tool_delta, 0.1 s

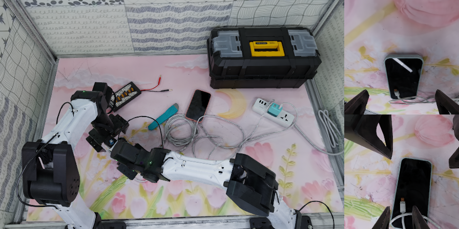R -172 842 247, -50 80 33, 55 0 83, 27. L -222 846 317, 9 99 -11, 69 2 73, 88. Camera 921, -1 90 44, 100 1 0

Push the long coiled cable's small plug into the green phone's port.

R497500504500498499499 L500500500
